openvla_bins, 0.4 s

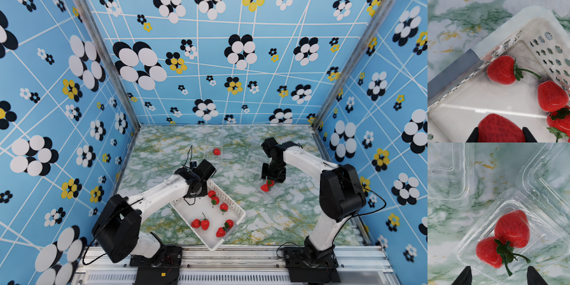R 269 182 895, 1 63 78, 97 20 -17, 48. L -81 219 840, -4 36 93, 99 -9 7, 36. Camera 885, -1 -63 -77

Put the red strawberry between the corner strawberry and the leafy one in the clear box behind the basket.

97 135 109 138 137 131 128 132 108 116 138 143 161 90
